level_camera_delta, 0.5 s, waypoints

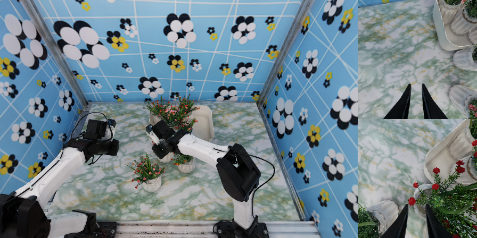R -98 764 451, -38 85 36, 69 0 72, 33. L -302 729 444, 9 84 53, 98 1 -18, 23. Camera 882, -1 77 64, 100 1 0

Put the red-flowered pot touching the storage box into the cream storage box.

R493506501501499501501 L500500500500500500501
